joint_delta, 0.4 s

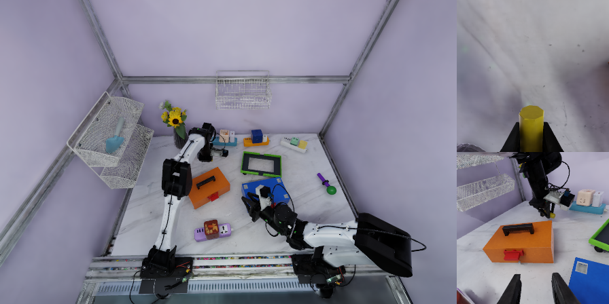R joints 58 74 14 52 16 14, 225 -24 156, 73 67 -13, 64 -74 -20, 33. L joints -15 143 133 -68 0 79, 511 160 54, 20 -6 -98, -98 8 -20, 20. Camera -128 63 874, 64 -1 -77, -2 -100 0

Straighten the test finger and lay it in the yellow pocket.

R454567505622404399501 L493448608326523462485
